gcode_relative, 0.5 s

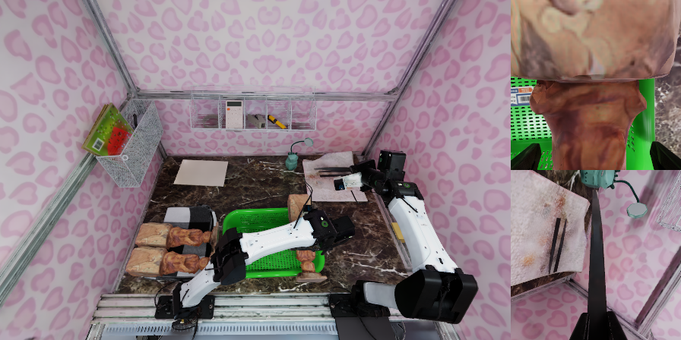R 396 -316 276, 81 11 -58, 52 31 79, 15. L 180 -128 136, 31 -2 -95, -1 -100 2, 91. Camera -119 52 889, 65 0 -76, -1 -100 -1

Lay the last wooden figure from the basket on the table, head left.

T1 G91 G1 X0.0 Y0.0 Z0.0 A0.0 B0.0 C0.0 S0.0
T2 G91 G1 X0.4 Y0.2 Z0.1 A0.0 B0.0 C0.0 S91.7
